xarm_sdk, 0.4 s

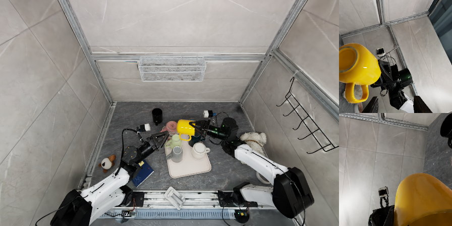R 309 -55 286, 41 91 -4, 11 -10 -99, 7. L 235 81 301, 55 -79 26, -34 7 94, 42. Camera -116 68 891, 64 0 -77, 0 -100 0
right.set_servo_cartesian([308.7, -54.5, 285.5, -92.5, -8.3, -24.2])
right.set_gripper_position(63)
left.set_servo_cartesian([234.9, 80.9, 301.2, 74.8, -13.2, 38.4])
left.set_gripper_position(387)

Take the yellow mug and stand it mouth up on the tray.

right.set_servo_cartesian([253.2, -55.1, 295.7, -104.3, -12.4, -21.2])
right.set_gripper_position(0)
left.set_servo_cartesian([224.7, 80.8, 223.0, 88.5, -27.9, 25.8])
left.set_gripper_position(379)
